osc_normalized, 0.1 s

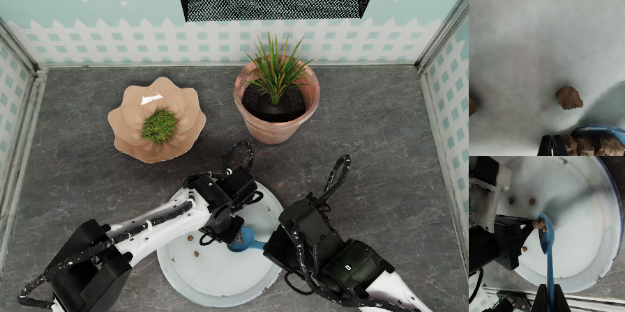R 194 -102 138, 24 45 -86, -43 -74 -51, 4. L 252 2 18, -7 -8 -99, -49 -86 11, 0. Camera 58 -34 916, 40 1 -91, 0 -100 -1

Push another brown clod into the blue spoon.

[0.000, 0.000, 0.000, 0.000, 0.000, 0.000, 1.00, -0.003, -0.005, 0.021, 0.000, 0.000, 0.000, 1.00]
